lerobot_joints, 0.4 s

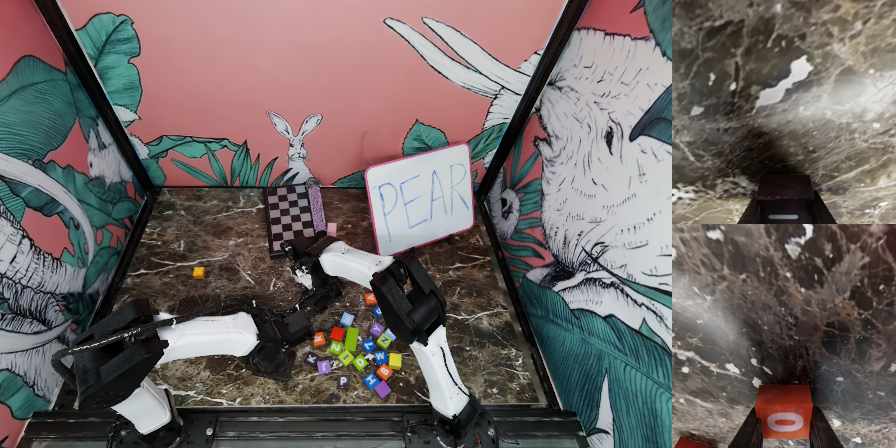R joints 43 126 93 -58 0 -3, 300 -25 18, -1 0 -100, 71 -70 -1, 29. L joints -59 94 48 -44 -1 -46, 126 89 18, -1 1 -100, -24 -97 0, 28. Camera -136 -36 910, 63 -2 -78, -1 -100 2
{"right_j1.pos": 42.9, "right_j2.pos": 126.0, "right_j3.pos": 93.0, "right_j4.pos": -58.1, "right_j5.pos": 0.1, "right_j6.pos": -2.9, "right_grip.pos": 31, "left_j1.pos": -59.0, "left_j2.pos": 94.0, "left_j3.pos": 47.6, "left_j4.pos": -43.6, "left_j5.pos": -0.6, "left_j6.pos": -46.3, "left_grip.pos": 31}

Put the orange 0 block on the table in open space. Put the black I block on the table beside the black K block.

{"right_j1.pos": 42.9, "right_j2.pos": 126.0, "right_j3.pos": 93.0, "right_j4.pos": -58.1, "right_j5.pos": 0.1, "right_j6.pos": -2.8, "right_grip.pos": 23, "left_j1.pos": -59.0, "left_j2.pos": 94.0, "left_j3.pos": 47.4, "left_j4.pos": -43.4, "left_j5.pos": -0.7, "left_j6.pos": -46.3, "left_grip.pos": 22}
